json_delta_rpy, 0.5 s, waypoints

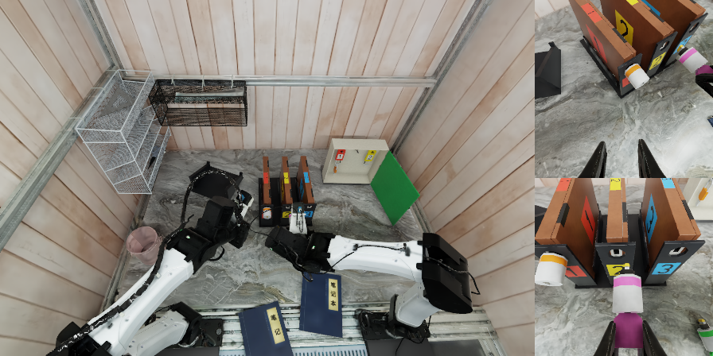R 266 -21 141, 78 -2 -62, -3 -100 0, 23. L 264 141 192, 59 -40 -70, -56 -83 -1, 27. Camera -106 90 878, 62 -3 -78, -4 -100 1

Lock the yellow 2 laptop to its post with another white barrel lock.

{"right": {"position": {"x": 8.4, "y": 9.7, "z": -6.0}, "rotation": {"roll": -0.4, "pitch": 0.4, "yaw": 1.4}, "grip": 0.00}, "left": {"position": {"x": -0.2, "y": -0.5, "z": -0.2}, "rotation": {"roll": 0.0, "pitch": 0.0, "yaw": 0.1}, "grip": 0.30}}
